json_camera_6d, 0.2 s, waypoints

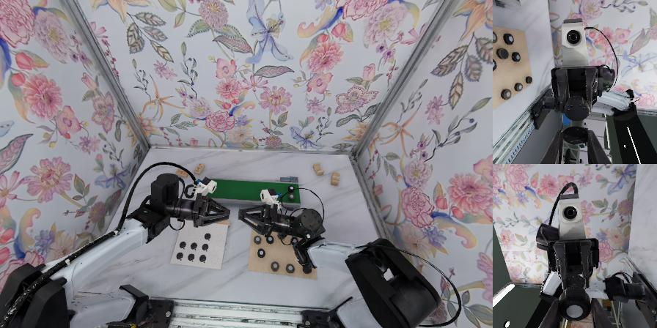R -5 155 618, -98 -22 1, -14 67 72, 28. L -64 150 612, 99 14 9, 16 -64 -75, 24. Camera 809, -1 -65 -76
{"right": {"position": [-0.005, 0.155, 0.618], "rotation": [0.169, -0.705, 0.689, -0.144, 0.674, 0.724], "gripper": 0.028}, "left": {"position": [-0.064, 0.150, 0.612], "rotation": [0.051, -0.757, 0.651, 0.160, -0.637, -0.754], "gripper": 0.024}}

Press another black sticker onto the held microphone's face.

{"right": {"position": [-0.005, 0.155, 0.618], "rotation": [0.169, -0.705, 0.689, -0.144, 0.674, 0.725], "gripper": 0.022}, "left": {"position": [-0.052, 0.148, 0.615], "rotation": [0.033, -0.759, 0.650, 0.161, -0.638, -0.753], "gripper": 0.020}}
